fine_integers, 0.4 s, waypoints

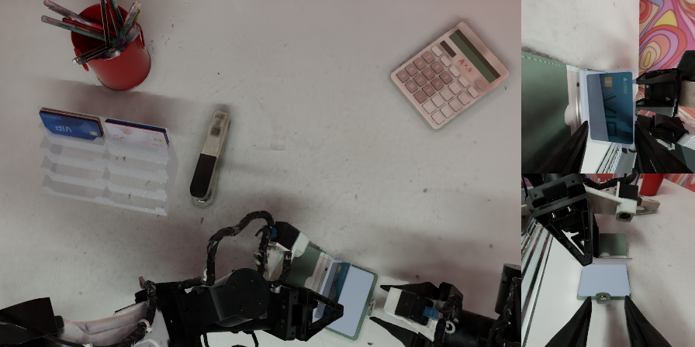R 182 -166 57, 16 82 -55, 98 -20 -2, 43. L 166 -81 47, 17 -85 -50, -9 -52 85, 54. Camera 158 -5 817, 23 6 -97, 18 -98 -1
18239,-16552,5691,-18142,-14655,-9573,4294,16649,-8118,4722,21029,77,2323,5404

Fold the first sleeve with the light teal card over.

18254,-16553,5694,-18140,-14661,-9582,4390,16723,-8169,4807,21027,47,2384,4744
